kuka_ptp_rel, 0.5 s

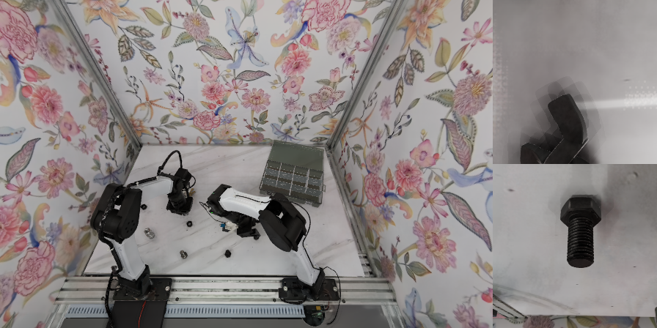R joints 55 120 90 -92 20 -29, 202 -115 94, -2 -60 -80, 100 -3 -1, 56. L joints -16 109 65 -47 0 -13, 308 216 16, -1 0 -100, -5 -100 0, 25. Camera -135 -69 899, 64 0 -77, 0 -100 0

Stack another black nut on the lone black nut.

R: GRIP(56.0)
L: PTP_REL {A1 1.88, A2 -2.88, A3 2.77, A4 -5.71, A5 -0.14, A6 3.75}
L: GRIP(14.0)
